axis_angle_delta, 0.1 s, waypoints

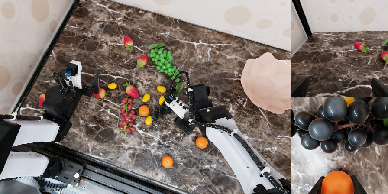R 319 -82 24, 8 21 -98, 90 -43 -2, 41. L 363 317 106, 97 7 -23, 6 -100 -7, 94. Camera 156 14 748, 27 9 -96, 33 -94 0

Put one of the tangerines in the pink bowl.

right position: -0.1 -0.6 8.1; rotation: 0.46 -0.89 -0.01 2.2; gripper: 3.7
left position: 0.0 0.0 0.0
